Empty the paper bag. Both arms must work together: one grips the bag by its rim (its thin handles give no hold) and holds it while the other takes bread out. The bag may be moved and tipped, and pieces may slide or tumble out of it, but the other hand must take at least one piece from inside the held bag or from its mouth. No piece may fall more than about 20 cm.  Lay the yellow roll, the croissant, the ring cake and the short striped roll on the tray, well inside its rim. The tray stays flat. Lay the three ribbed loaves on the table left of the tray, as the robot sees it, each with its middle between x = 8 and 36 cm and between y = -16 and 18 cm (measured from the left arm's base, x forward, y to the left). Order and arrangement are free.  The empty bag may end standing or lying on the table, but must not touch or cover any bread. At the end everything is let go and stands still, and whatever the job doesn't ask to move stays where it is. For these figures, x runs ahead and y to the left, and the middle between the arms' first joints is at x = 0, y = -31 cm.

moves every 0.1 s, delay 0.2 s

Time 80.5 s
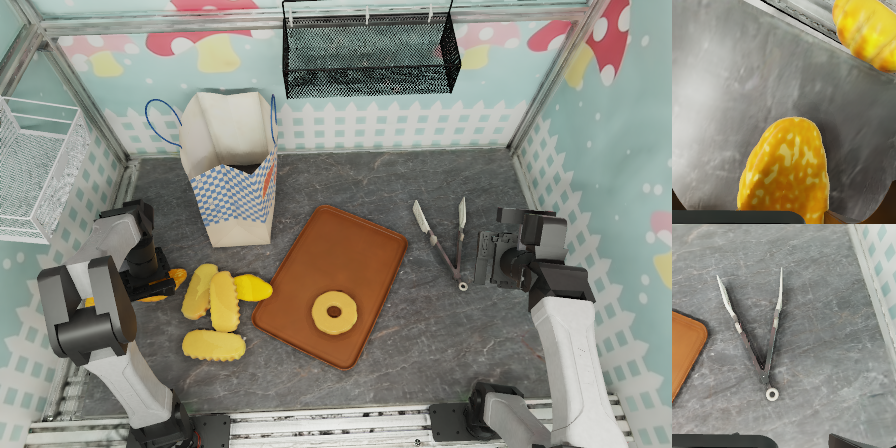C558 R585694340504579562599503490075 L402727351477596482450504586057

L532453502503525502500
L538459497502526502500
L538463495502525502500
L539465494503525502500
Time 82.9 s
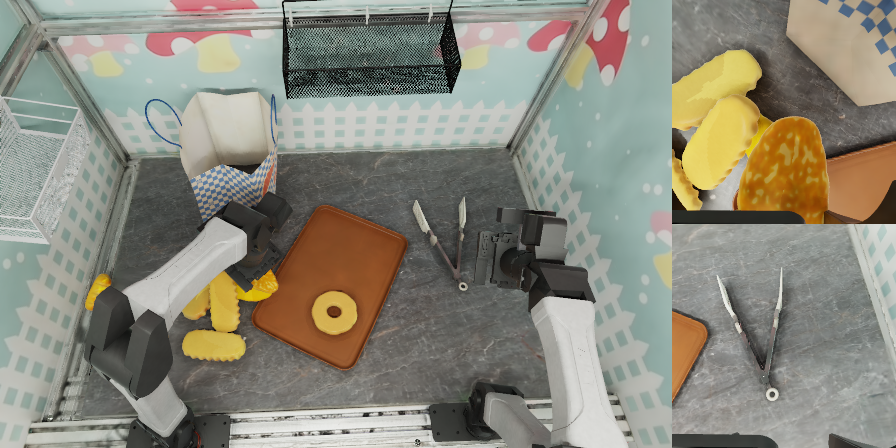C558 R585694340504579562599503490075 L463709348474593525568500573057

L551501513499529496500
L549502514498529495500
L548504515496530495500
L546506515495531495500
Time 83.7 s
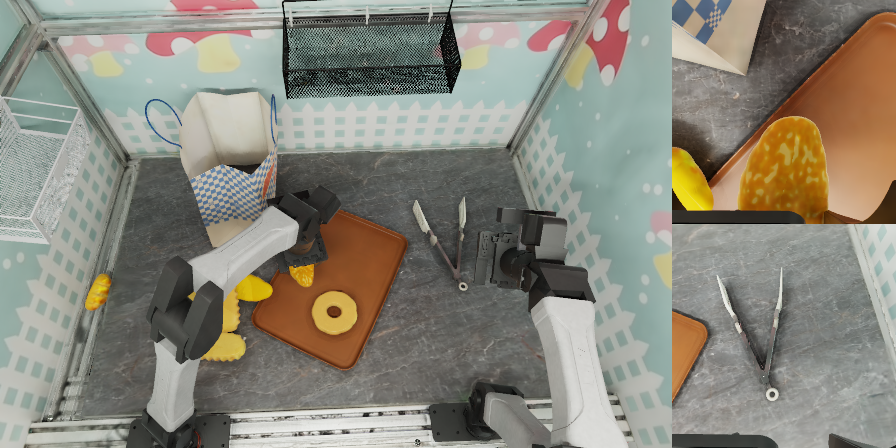C558 R585694340504579562599503490075 L486718359488595529596504527057

L531502524500515492500
L526499520501511492500
L523502515500509493500
L517505511499506494500
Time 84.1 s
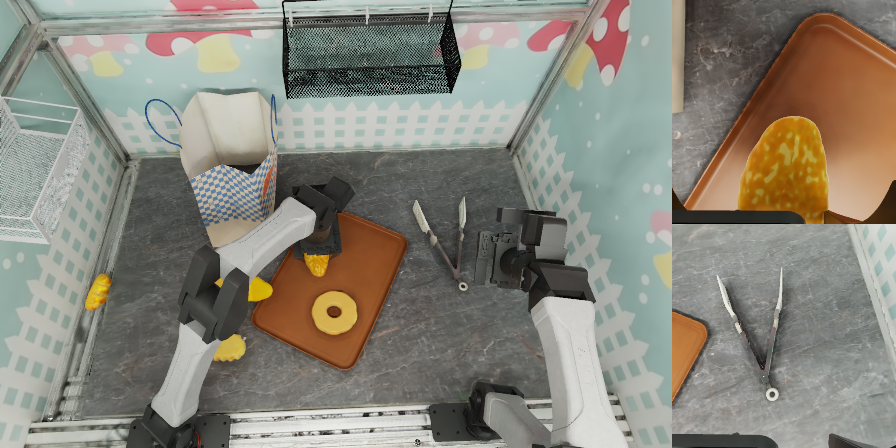C558 R585694340504579562599503490075 L494723368495595530599502512057

L515506509499505495500
L513506508499503495500
L512502508499503495500
L512497507500502494500
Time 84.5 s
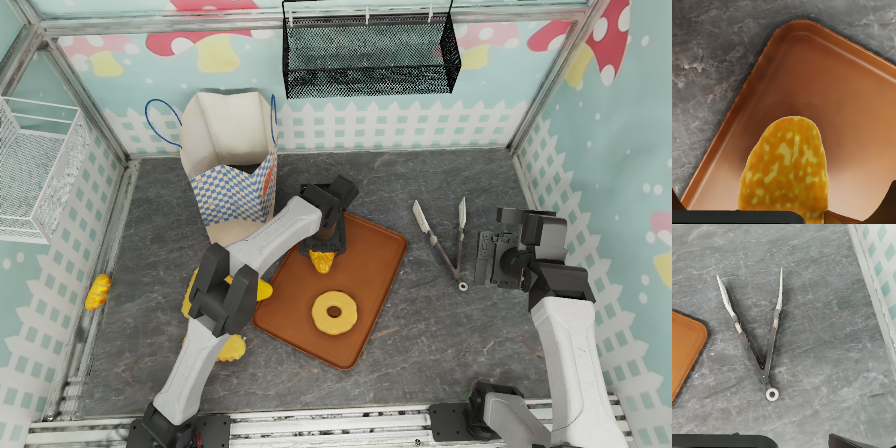C558 R585694340504579562599503490075 L496728370495596529600502507057

L511496504500502494500
L509497501499501495500
L508500499498501496500
L506502498497501496500
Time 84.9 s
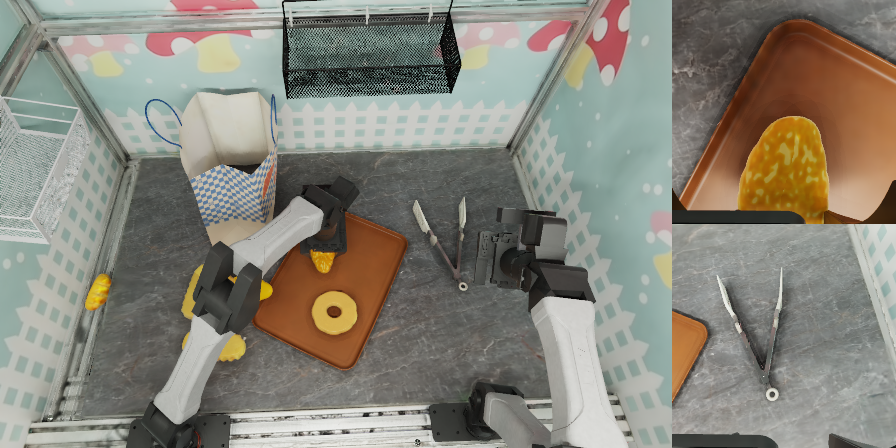C558 R585694340504579562599503490075 L496729371496595530600502507057

L506502498497501496500
L506501498497501496500
L506501498497501496500
L506501498497501497500
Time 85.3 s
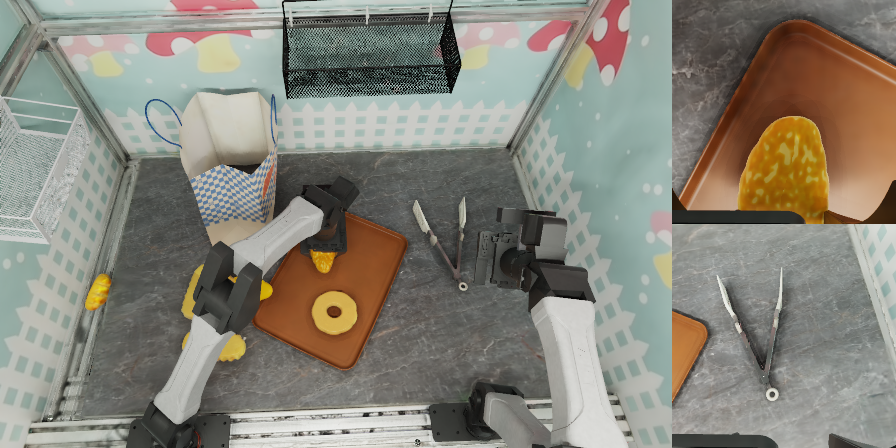C558 R585694340504579562599503490075 L496730371496596529600502507057

L506501498497501497500
L506500498497501497500
L506499498498501497500
L505499497498501497500
L503499497
L502499497
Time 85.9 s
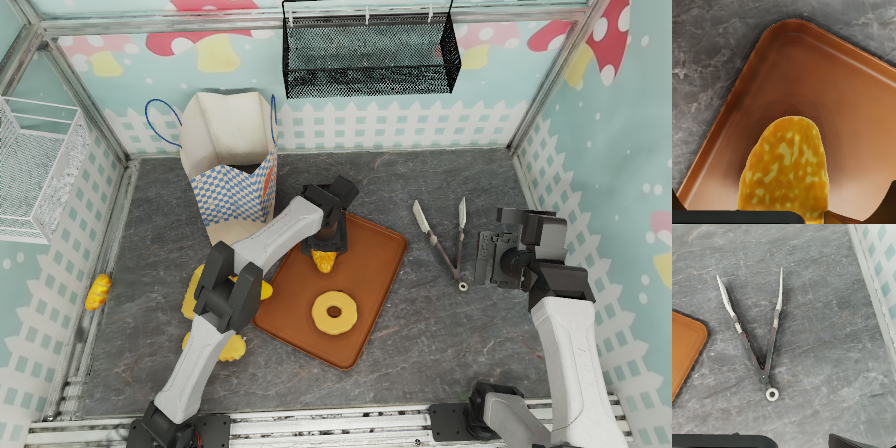C558 R585694340504579562599503490075 L497730371498596528600500506057

L501499498
L501499498
hold
hold
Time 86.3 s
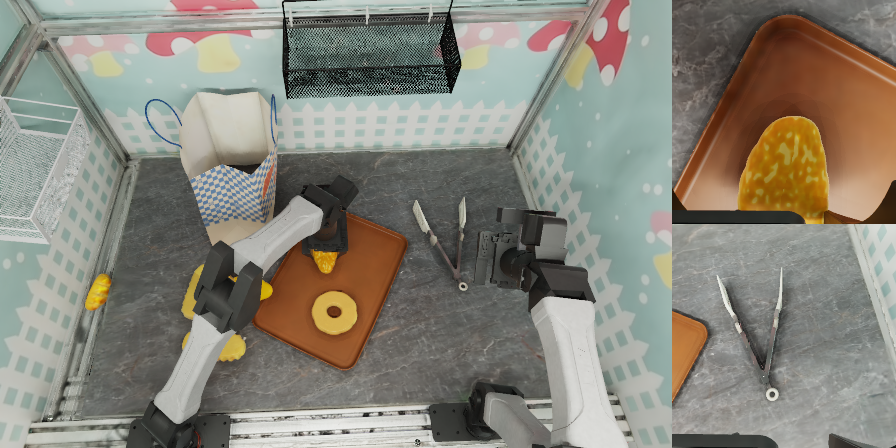C558 R585694340504579562599503490075 L498730371500596527600499506057

hold
R485500505504497499500 L499499500500500501518
R471501510507493499500 L499499500500500501518
R473501509507494499500 L499499500500500501511
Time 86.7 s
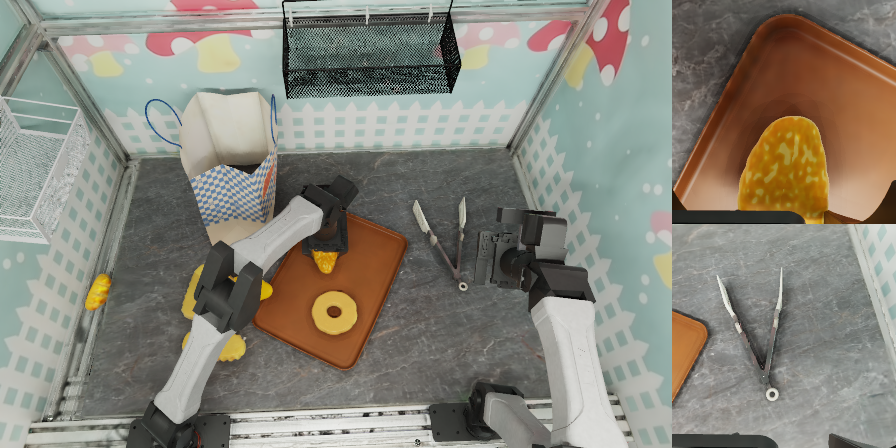C558 R584694340504578562599502490075 L498730371500596527600498506064

R472502509507493499500 L499488502502500501500
R471502509507493499500 L500478504504500501500
R461503509507489499500 L500469506505500500500
R470502508506492499500 L499474505504500501500
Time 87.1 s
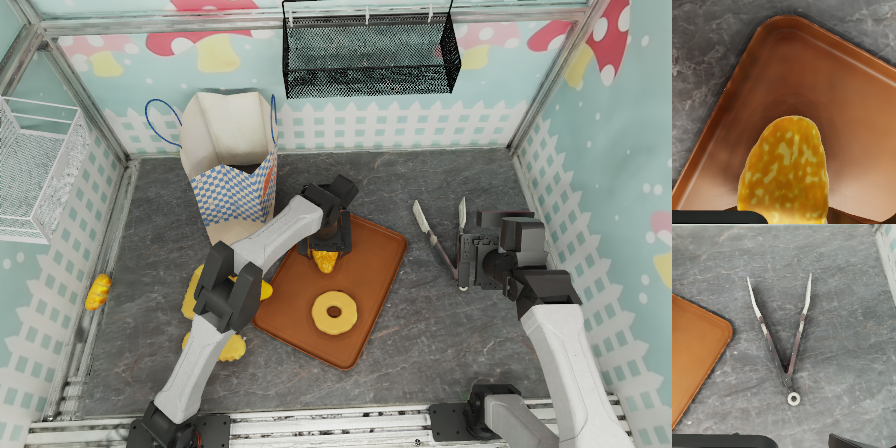C558 R574695341497576565600502502075 L498728371500596527600498506074

R471502508507492499500 L491472499507500502495
R468502509507491499500 L484470495509501502495
R460504508507488499500 L478464492511501502495
R470502508506491500500 L486461501514501500495
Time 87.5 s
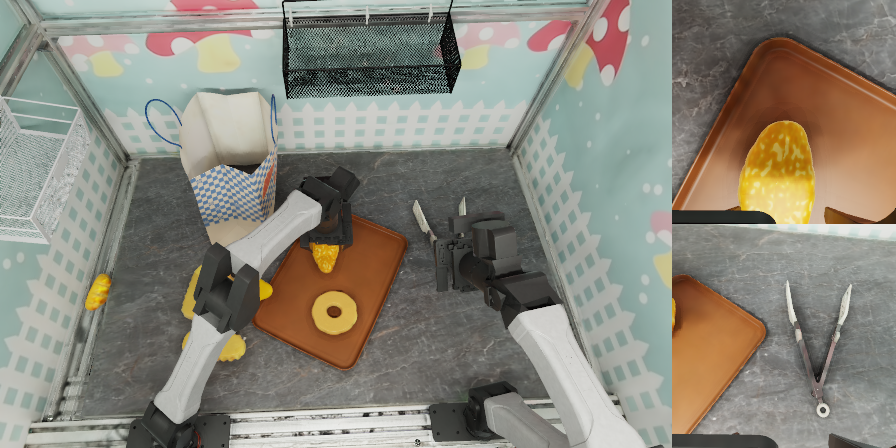C558 R562696342488573567599501516075 L497724370500596528600499505067

R470504508506492500500 L483462503516501499495
R467507508505491500500 L475470498516501500495
R457510507505487499500 L465477489514501503495
R468508507504491499500 L474479496513501502500
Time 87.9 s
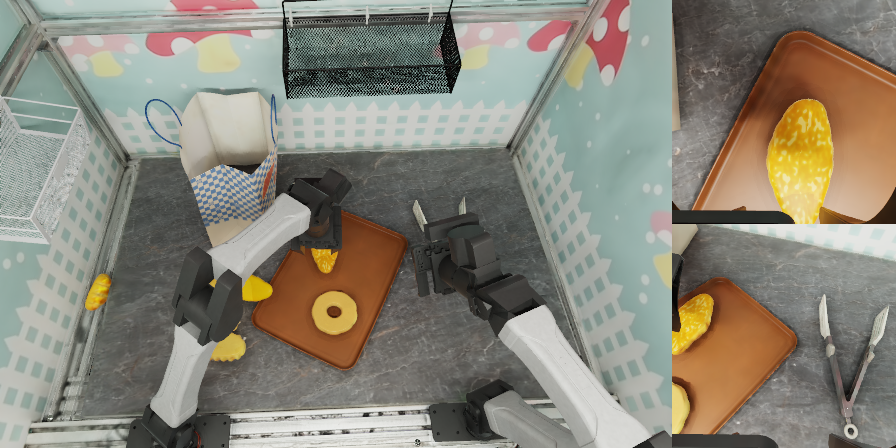C558 R551696343478570568595501530075 L491717366500594533600499503059

R469507507505491499500 L474479501515501501500
R465507507505490499500 L470481501516501500495
R457509506505486499500 L459483494515501502500
R467509505504490499500 L469481500514500501500
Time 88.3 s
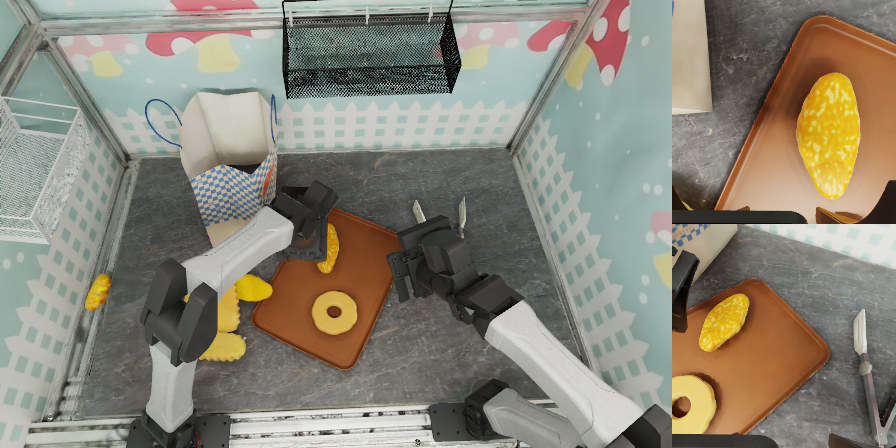C558 R540698343469568567591500542075 L483715359498593538600502500056

R468508506505489499500 L471481503515500500500
R464507505506487498500 L468484502515501501500
R455509504506484498500 L458488494513501502500
R466507503505488498500 L467487500512500502500
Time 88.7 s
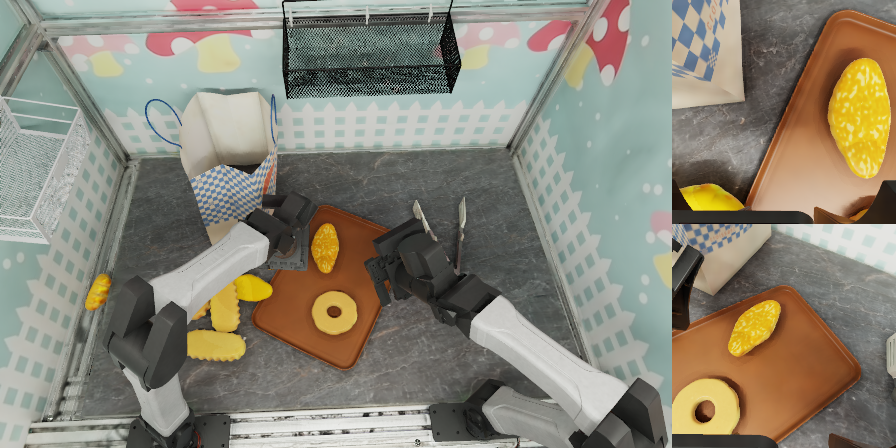C558 R529701343461566564585499553075 L473713354498590543600504498053

R466505505505488499500 L468486502513501502500
R461503505506486499500 L467488501513502502500
R451505505506482499500 L456491494513503503500
R460499504506486500500 L466490498511501502500
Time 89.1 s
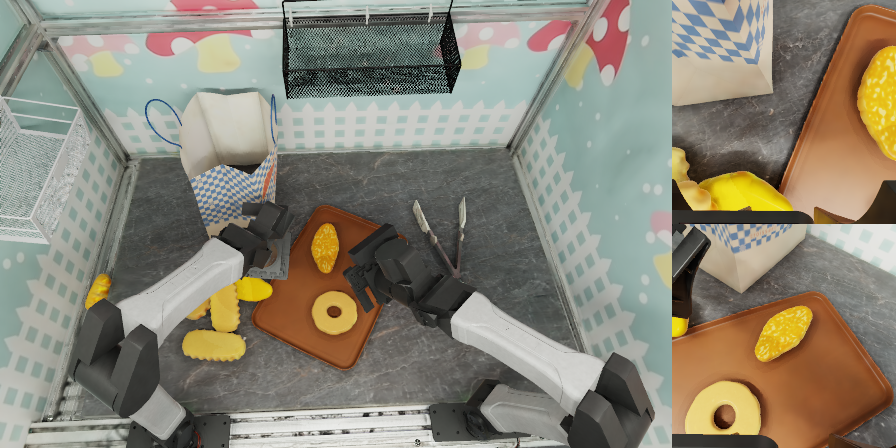C558 R520705342455567560577495563075 L463712350497588548600505496053

R458493507507485502500 L468490500512502501500
R453491507508484503500 L468492501512503501500
R444495506508481502500 L459495495511504502500
R441499503507479501500 L456494494511505501500
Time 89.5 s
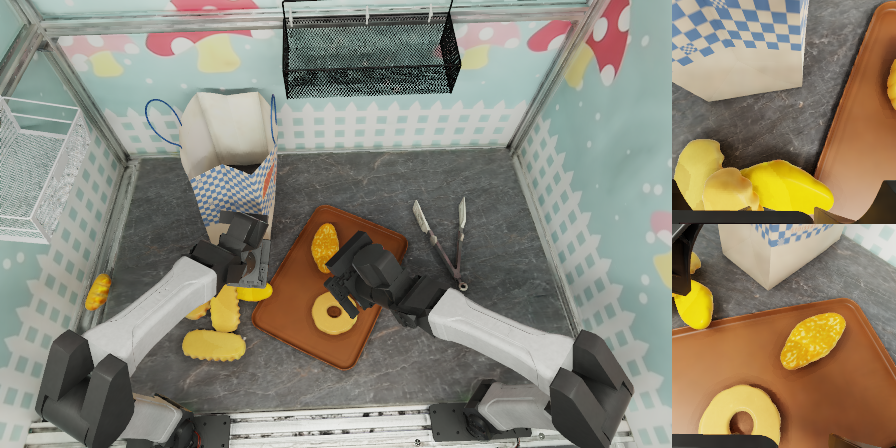C558 R510708342450567554568492573075 L452711347496585553600508494053

R442500502507479501500 L459494496512507500500
R443499503507479502500 L462496496512507500500
R443499503507480502500 L462497497511508501500
R442500502507480502500 L463497498511509501500
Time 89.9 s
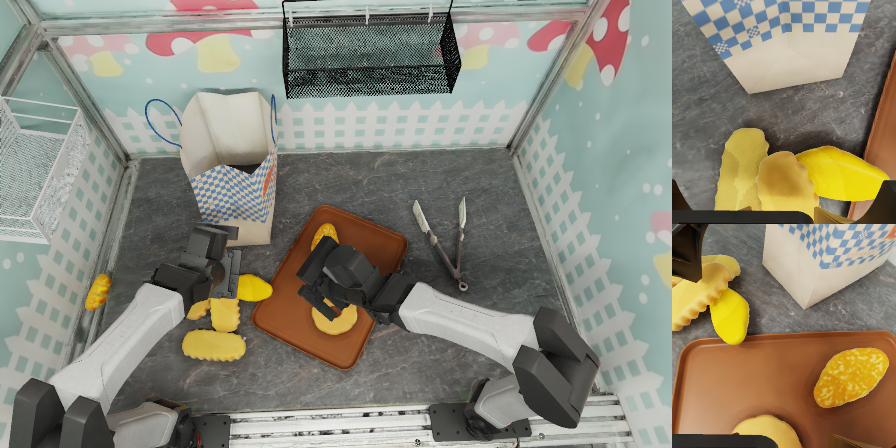C558 R496711341442567546553488584075 L436711343495581558599510494053

R444500502506481502500 L463497500512509501500
R449500502506483502500 L463497500512509502500
R454500502505486502500 L463498500512509502500
R458500502505488502500 L463497501512509503500
